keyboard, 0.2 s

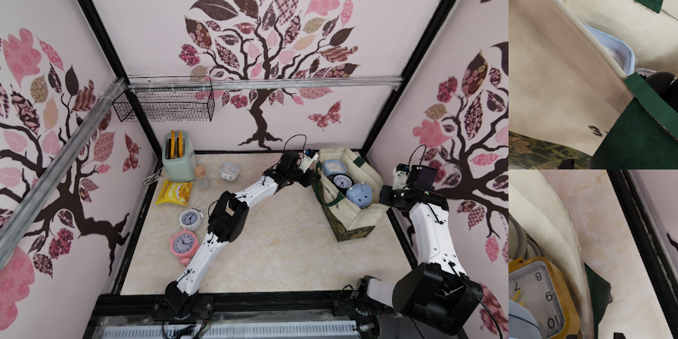R 486 677 433, 17 79 58, 96 1 -29, 23. L 265 737 576, 89 38 25, 39 -36 -85, 22. Camera 891, 0 77 64, 100 1 0

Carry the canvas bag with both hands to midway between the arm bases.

R> x1 L> x1
